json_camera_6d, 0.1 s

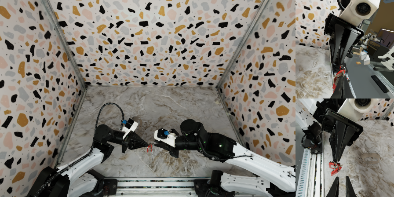R 42 197 617, -84 19 51, 17 -81 57, 12. L -12 202 622, 96 18 -21, -27 45 -85, 2. Camera 875, 2 -64 -76
{"right": {"position": [0.042, 0.197, 0.617], "rotation": [-0.519, -0.559, -0.646, 0.166, -0.808, 0.565], "gripper": 0.012}, "left": {"position": [-0.012, 0.202, 0.622], "rotation": [0.060, -0.872, -0.485, -0.271, 0.453, -0.849], "gripper": 0.002}}

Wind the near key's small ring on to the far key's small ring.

{"right": {"position": [0.037, 0.200, 0.613], "rotation": [-0.388, -0.581, -0.716, -0.029, -0.768, 0.639], "gripper": 0.011}, "left": {"position": [-0.012, 0.203, 0.622], "rotation": [0.061, -0.872, -0.485, -0.272, 0.453, -0.849], "gripper": 0.000}}
